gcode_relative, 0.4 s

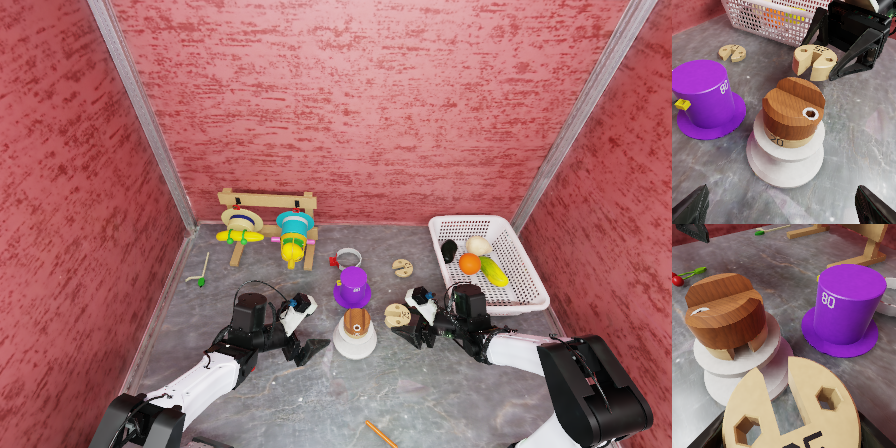R 332 -104 96, 36 84 -41, 91 -41 -4, 66. L 283 111 135, 41 -82 -41, -87 -48 9, 85. Camera -97 72 888, 69 0 -72, 1 -100 2

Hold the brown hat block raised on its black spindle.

T1 G91 G1 X1.1 Y18.9 Z0.4 A0.0 B0.1 C-0.2 S52.8
T2 G91 G1 X33.7 Y-12.2 Z-7.3 A-1.4 B-1.5 C-17.8 S85.1
